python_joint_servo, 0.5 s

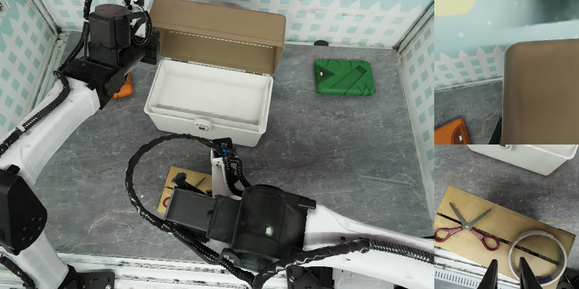R joints 75 83 90 -82 23 65, 143 -53 255, 44 10 -89, 11 -99 -5, 18. L joints -22 110 95 -11 -4 -1, 544 97 256, 85 -26 -45, -30 -95 -2, 4. Camera 19 -34 807, 39 -2 -92, -4 -100 1
right.servo_j([1.303, 1.448, 1.565, -1.439, 0.408, 1.129])
right.gripper.move(0.018)
left.servo_j([-0.392, 1.926, 1.655, -0.185, -0.073, -0.019])
left.gripper.move(0.004)

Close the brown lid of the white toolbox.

right.servo_j([0.961, 1.490, 1.638, -1.145, 0.525, 0.671])
right.gripper.move(0.009)
left.servo_j([-0.418, 1.790, 0.919, 0.898, -0.111, 0.024])
left.gripper.move(0.000)
